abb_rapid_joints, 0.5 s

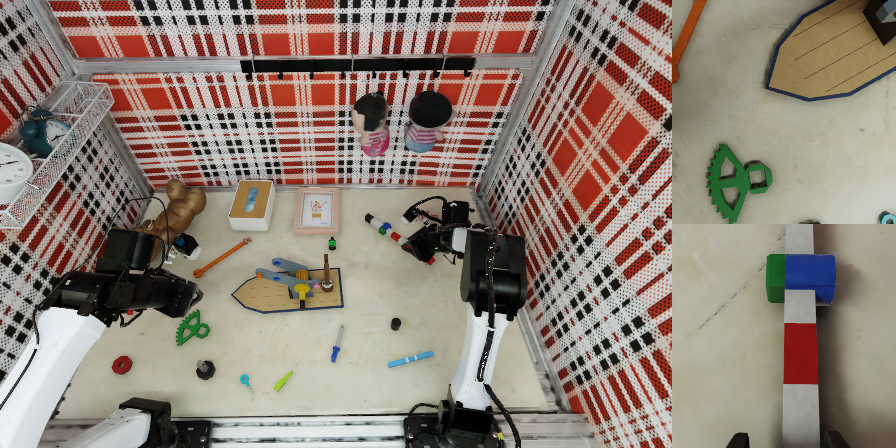R joints -9 124 78 -15 -37 -47, 496 -284 29, 48 53 -70, 74 -67 0, 34. L joints -8 58 61 -63 8 14, 238 244 215, 46 -21 -86, -43 -90 -1, 42. Camera -133 -64 879, 64 0 -77, -1 -100 -1
T_ROB_R: MoveAbsJ [-8.8,124.4,78.4,-14.8,-37.4,-46.8], vmax, fine, tool0;
T_ROB_R: g_MoveTo 34.0;
T_ROB_L: MoveAbsJ [-8.4,57.8,60.6,-63.1,8.3,14.4], vmax, fine, tool0;
T_ROB_L: g_MoveTo 41.9;

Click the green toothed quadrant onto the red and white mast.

T_ROB_R: MoveAbsJ [-6.6,128.4,80.8,-10.3,-35.4,-43.0], vmax, fine, tool0;
T_ROB_R: g_MoveTo 34.5;
